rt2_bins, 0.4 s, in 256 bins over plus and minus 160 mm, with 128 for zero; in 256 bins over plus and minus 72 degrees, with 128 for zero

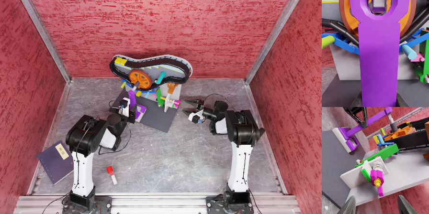R 465 -140 108, 38 92 -1, 42 -16 89, 55. L 471 142 108, 92 -38 -4, -38 -92 2, 36. Camera -132 21 962, 57 -3 -82, -1 -100 3

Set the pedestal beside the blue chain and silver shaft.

0 128 128 128 128 128 128 104 128 128 127 128 128 128 255
